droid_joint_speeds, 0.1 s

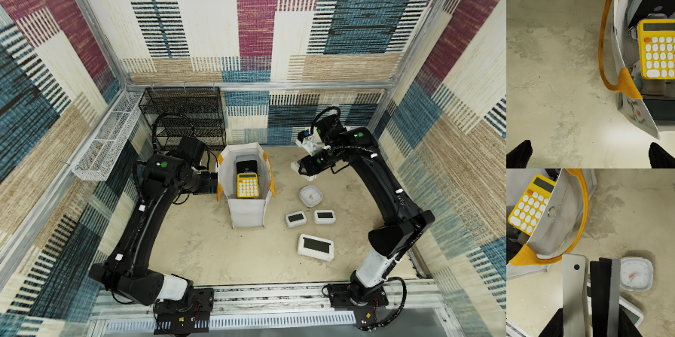R joints 22 101 118 -81 -10 -7, 357 -137 282, 32 32 -89, 52 -85 -12, 40. L joints -19 82 102 -86 -8 -18, 284 233 294, 42 0 -91, 1 -100 1, 92. Camera -117 61 883, 63 -1 -78, -3 -100 -1

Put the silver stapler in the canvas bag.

[0.00, 0.01, 0.02, 0.00, 0.00, 0.00, 0.61, -0.01, 0.00, -0.01, 0.01, 0.00, -0.01, 0.00]
